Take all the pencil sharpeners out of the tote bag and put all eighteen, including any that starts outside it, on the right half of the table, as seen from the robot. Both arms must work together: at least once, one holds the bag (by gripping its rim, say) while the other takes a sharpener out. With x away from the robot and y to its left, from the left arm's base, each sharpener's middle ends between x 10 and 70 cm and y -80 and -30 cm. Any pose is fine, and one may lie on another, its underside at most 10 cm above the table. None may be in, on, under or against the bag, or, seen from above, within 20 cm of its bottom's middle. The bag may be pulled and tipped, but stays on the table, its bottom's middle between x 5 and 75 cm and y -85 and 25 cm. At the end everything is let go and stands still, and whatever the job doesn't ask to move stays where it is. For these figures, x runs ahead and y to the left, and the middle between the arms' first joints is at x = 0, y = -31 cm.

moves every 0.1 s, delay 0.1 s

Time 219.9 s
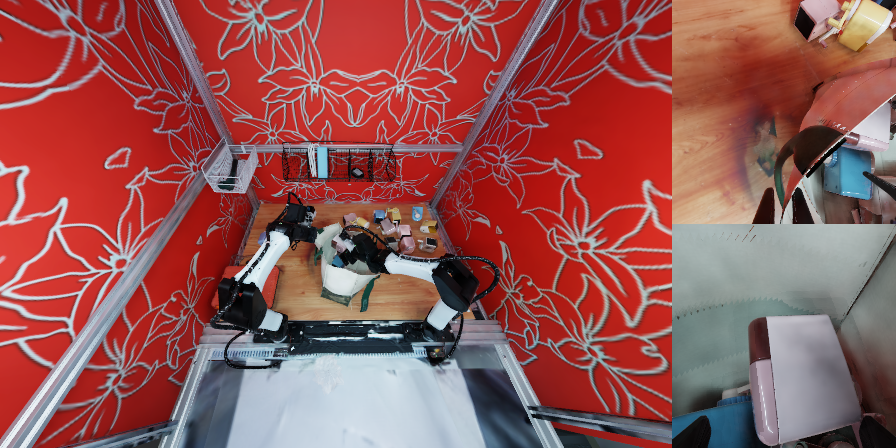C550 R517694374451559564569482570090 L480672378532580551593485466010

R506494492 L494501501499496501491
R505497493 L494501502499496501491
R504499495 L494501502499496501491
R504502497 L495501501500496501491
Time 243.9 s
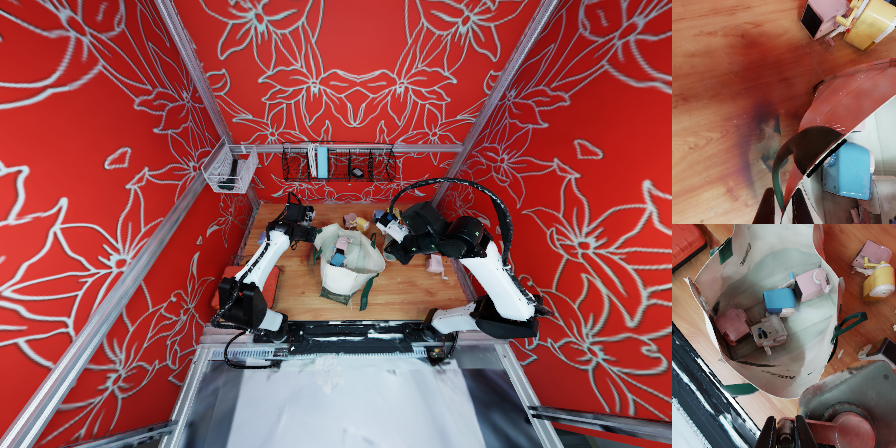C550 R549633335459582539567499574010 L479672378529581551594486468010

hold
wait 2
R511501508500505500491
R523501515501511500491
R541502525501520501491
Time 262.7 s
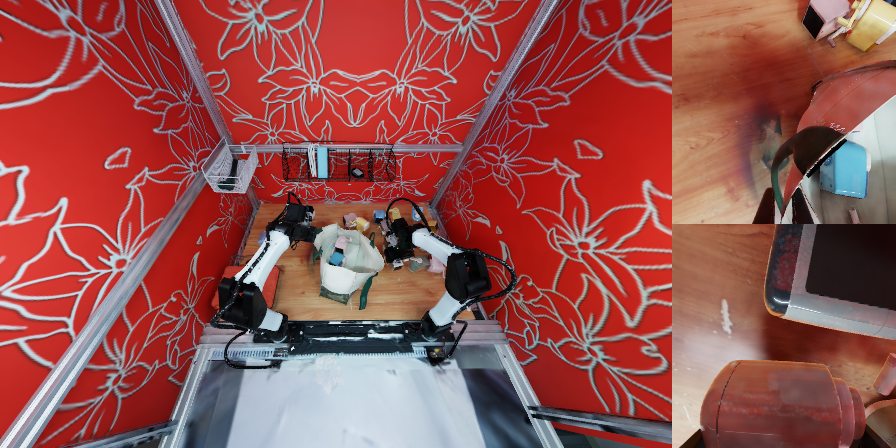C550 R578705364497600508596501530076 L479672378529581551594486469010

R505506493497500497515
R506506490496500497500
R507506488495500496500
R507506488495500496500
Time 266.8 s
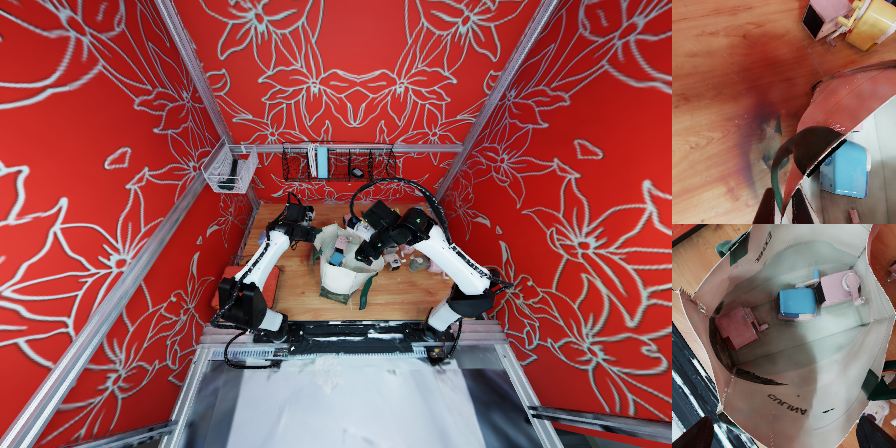C550 R531647343465590526555497584088 L479672378529581551594486469010

R481551520500462483500
R481553522500457484500
R481552523501453488500
R480550523501451491500
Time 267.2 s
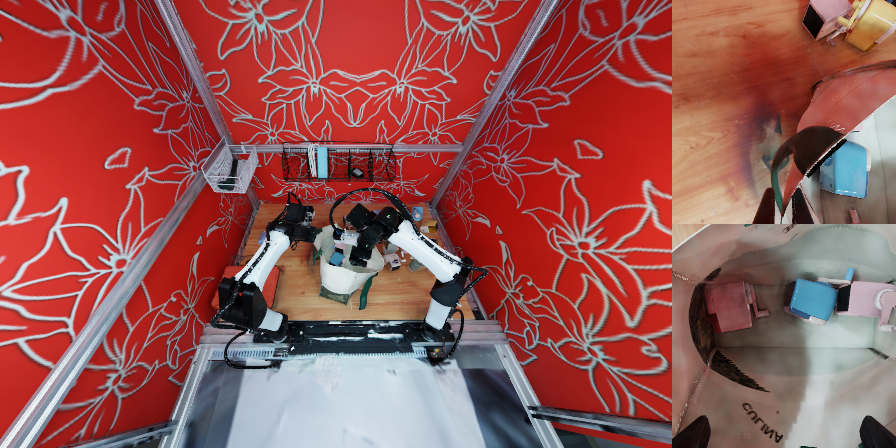C550 R525662349475596513521493597091 L479672378529581551594486469010

R480550522502450494500
R478551522501449496500
R479552522502448498500
R479552522502448499500
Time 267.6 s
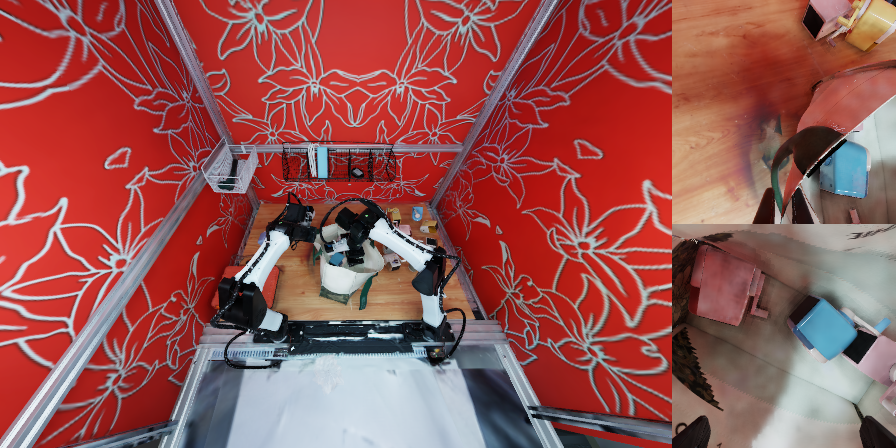C550 R518677356479598502473493596091 L479672378529581551594486469010

R481551520503449500500
R481549519504450500500
R485543516504457501500
R489538513504462500500
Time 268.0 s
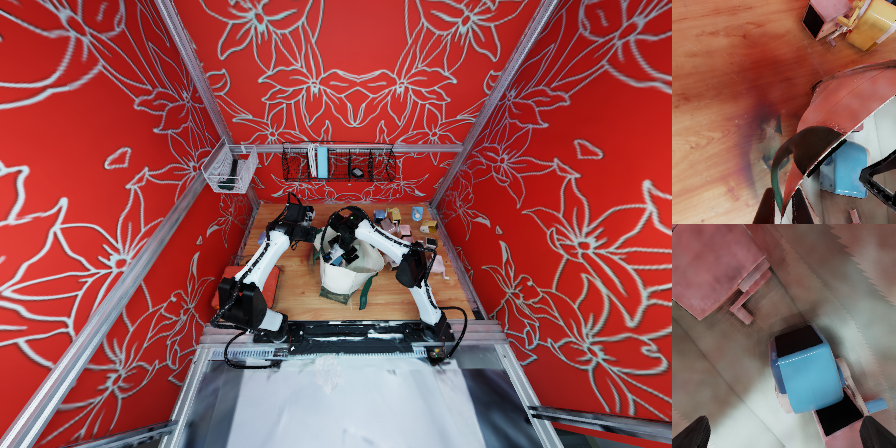C550 R510692363481598495431490572091 L479672378529581551594486469010

R495525507502475500500
R499515504500485500500
R502509501499493499500
R503508500498496499500
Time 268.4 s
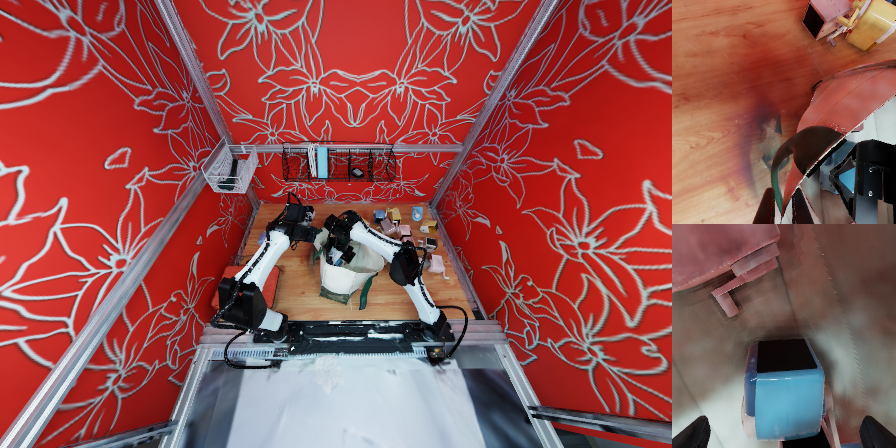C550 R506698366480598495416486553091 L479672378529581551594486469010

R505509499497498498500
R506510499496499498500
R505510499496500498500
R504508499497501498500
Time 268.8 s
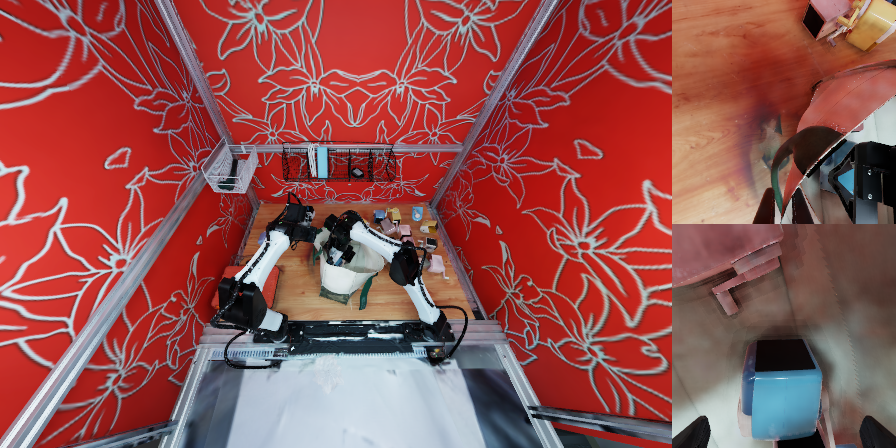C550 R506699367480598494414485550091 L479672378529581551594486469010

R504505499
R502501498
R502499498
R502499499
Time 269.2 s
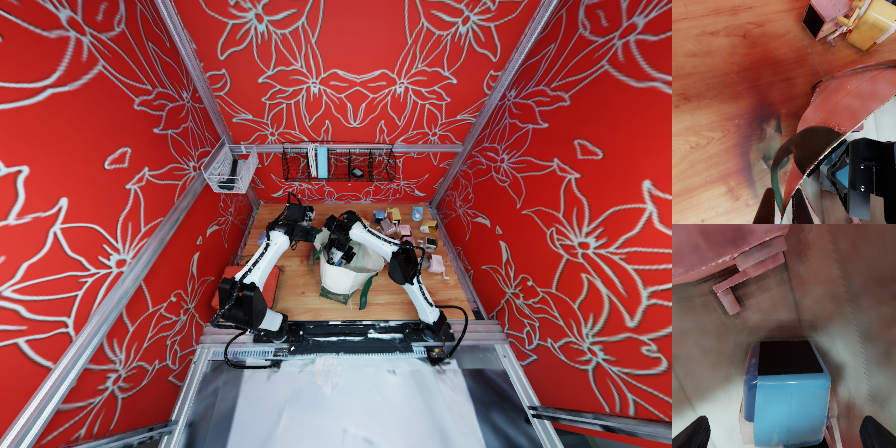C550 R507700367481598493414487550091 L479672378529581551594486469010

R501500499
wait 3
R498508498499500499500
R496517495498500498500
R494526495498500498500
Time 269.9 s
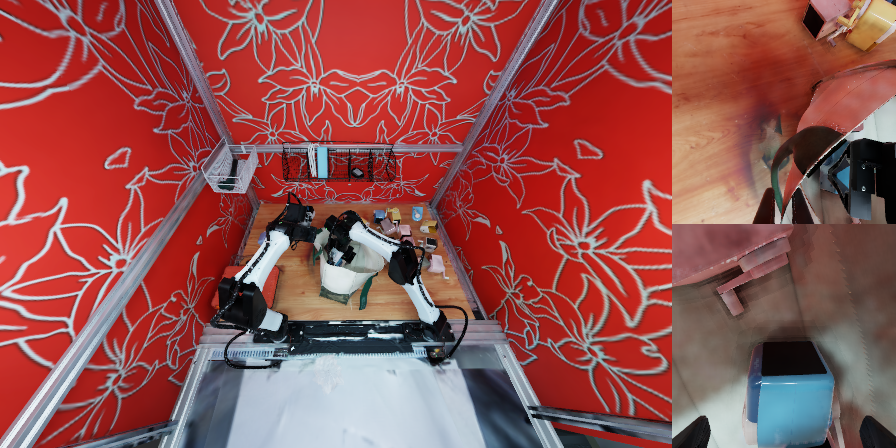C550 R507701366481598492414488550091 L479672378529581551594486469010

R493532495
R493533496
R492530496
R491520497
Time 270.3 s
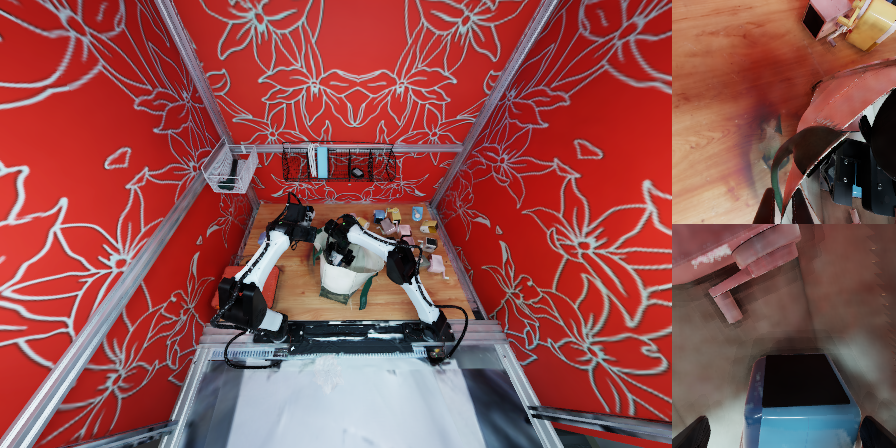C550 R507708366484598490414491551091 L479672378529581551594486469010

R492513497
R493507497
R495506496
R496506495
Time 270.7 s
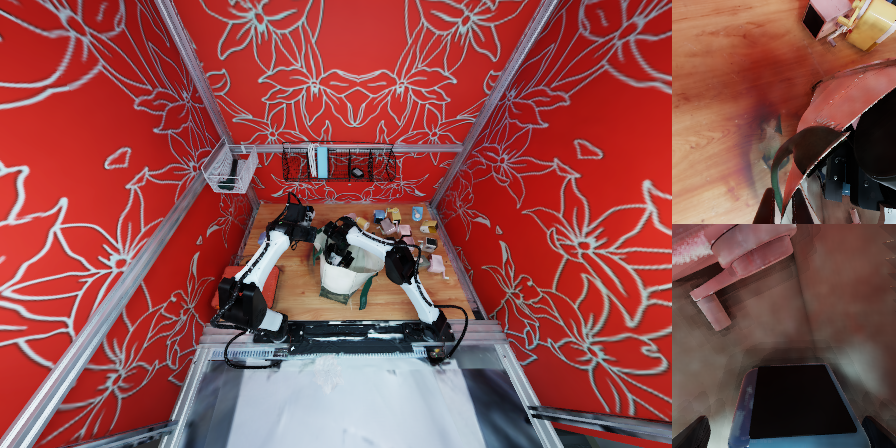C550 R506711366483598491415490551091 L479672378529581551594486469010

R496506495
R497504496
R498503498
R500502500
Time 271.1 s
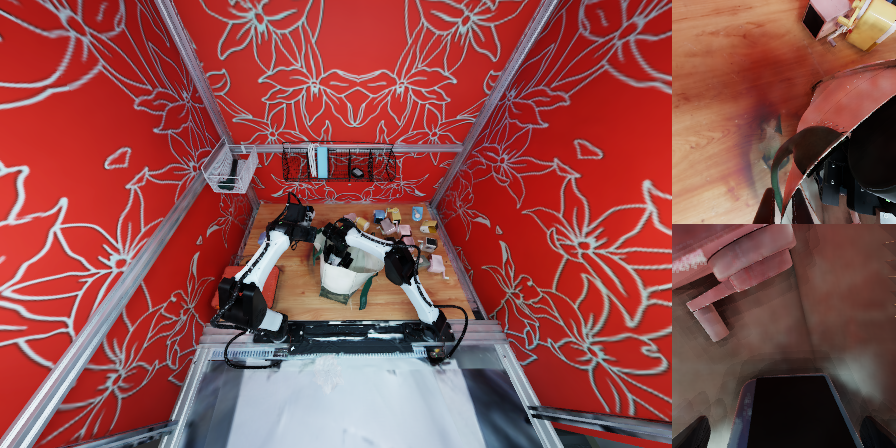C550 R505712365483598491414490551091 L479672378529581551594486469010

R501502500
R501502500
R501502500
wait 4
R501501500500500499460
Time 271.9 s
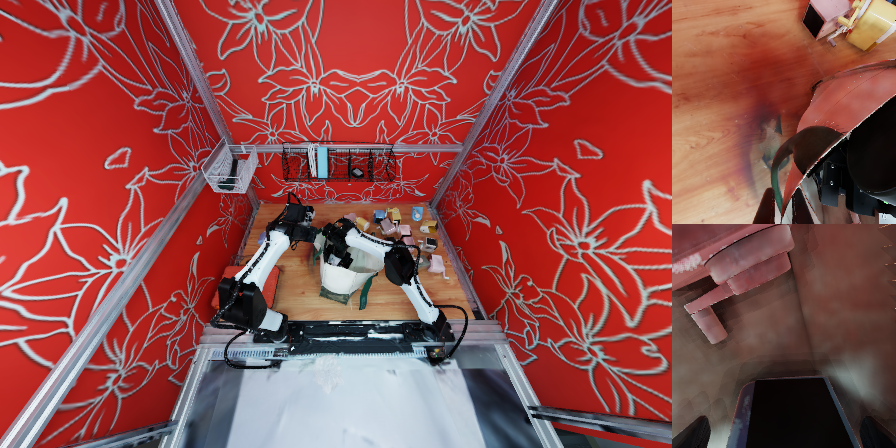C550 R505712365483598491414490551091 L479672378529581551594486469010

R501501500500500499460
R501500500500500500460
R501499500500500500460
R501499500500500500460
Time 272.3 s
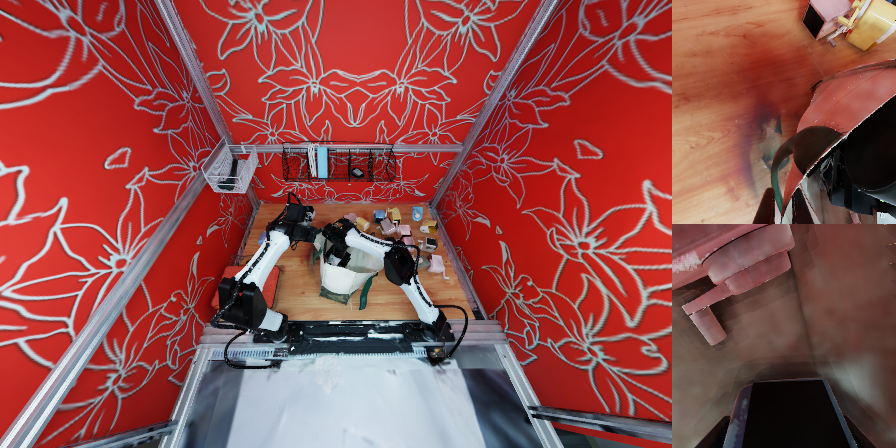C550 R505713365483598491414490551063 L479672378529581551594486469010

R501499500500500500460
R504488498501505501490
R508476497501509503490
R512462495501516505490
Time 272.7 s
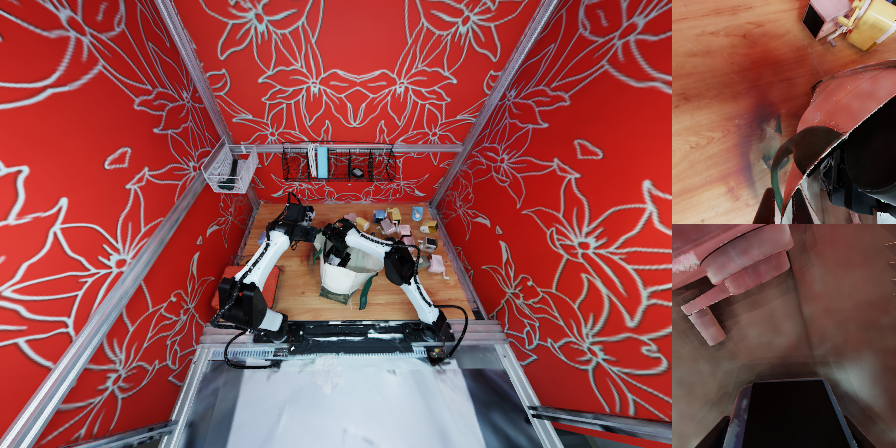C550 R505713365483598491415490551063 L479672378529581551594486469010

R514447494500520507490
R514427494500529511490
R516411495500536514490
R521405490500542514490
